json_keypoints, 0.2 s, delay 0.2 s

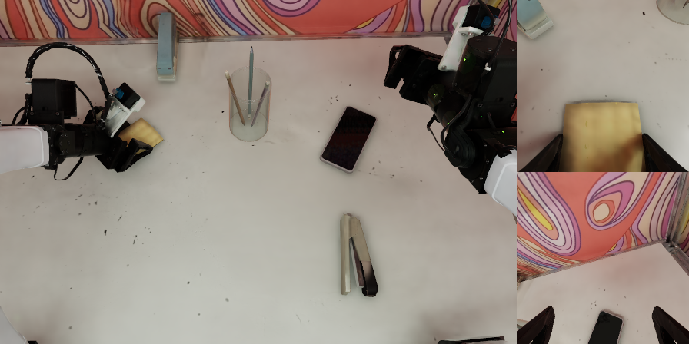R 457 -293 233, 93 -1 -37, -11 -96 -25, 92. L 455 212 13, 48 -52 -70, -74 -67 0, 72. Camera 0 5 723, 47 -5 -88, -3 -100 4
{"right": {"points": [345.7, -291.4, 277.6, 463.3, -238.7, 246.7, 450.6, -346.7, 218.5]}, "left": {"points": [397.4, 275.0, 97.8, 420.9, 181.1, 13.3, 489.0, 243.0, 13.5]}}

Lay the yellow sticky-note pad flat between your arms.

{"right": {"points": [345.7, -291.4, 277.7, 463.3, -238.7, 246.8, 450.6, -346.7, 218.6]}, "left": {"points": [362.0, 235.7, 137.3, 378.9, 137.9, 55.7, 454.4, 189.5, 61.0]}}
